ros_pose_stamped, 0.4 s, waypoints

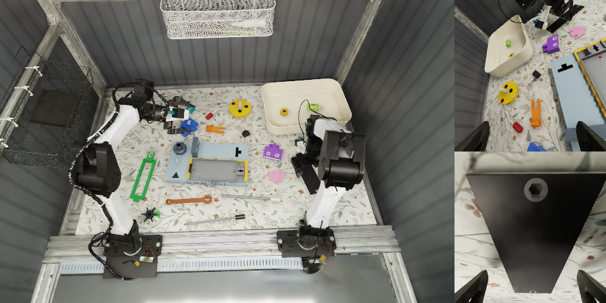R 259 -360 20, -25 -6 -97, 26 -96 -1, 93. L 403 92 204, 11 -88 -46, -85 15 -51, 84. Camera -182 -48 959, 50 1 -86, -3 -100 -3
right_pose: {position: {x: 0.2594, y: -0.3603, z: 0.0198}, orientation: {x: 0.983, y: 0.133, z: -0.128, w: 0.012}}
right_gripper: {position: 0.0928}
left_pose: {position: {x: 0.4030, y: 0.0917, z: 0.2035}, orientation: {x: 0.442, y: -0.730, z: 0.477, w: 0.210}}
left_gripper: {position: 0.0838}

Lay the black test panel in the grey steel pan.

right_pose: {position: {x: 0.2597, y: -0.3605, z: 0.0105}, orientation: {x: 0.983, y: 0.133, z: -0.127, w: 0.015}}
left_pose: {position: {x: 0.4031, y: 0.0916, z: 0.2037}, orientation: {x: 0.442, y: -0.730, z: 0.477, w: 0.210}}
left_gripper: {position: 0.0844}
